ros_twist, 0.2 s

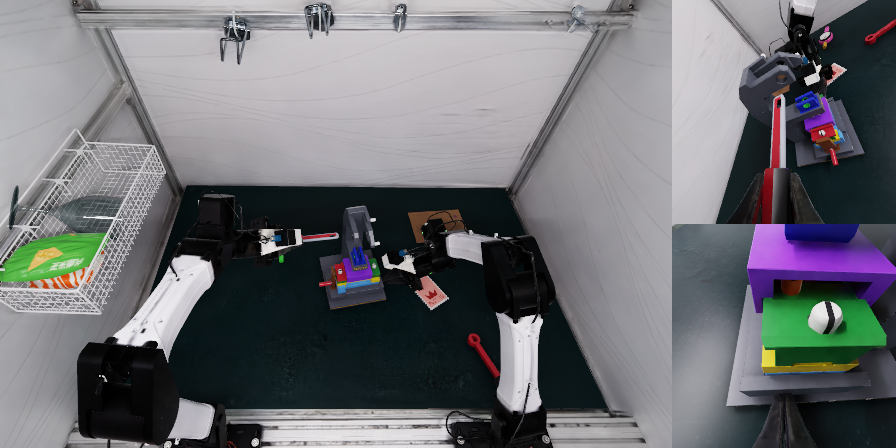R 380 -93 28, -9 84 -53, 99 14 5, 0. L 355 137 249, 39 -82 -41, -81 -10 -58, 22. Camera -121 56 877, 64 -1 -77, -1 -100 1

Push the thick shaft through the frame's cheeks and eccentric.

right_twist: {linear: {x: 0.000, y: 0.000, z: 0.000}, angular: {x: 0.00, y: -0.02, z: 0.01}}
right_gripper: {position: 0.000}
left_twist: {linear: {x: 0.000, y: 0.000, z: 0.000}, angular: {x: 0.00, y: 0.00, z: 0.00}}
left_gripper: {position: 0.009}
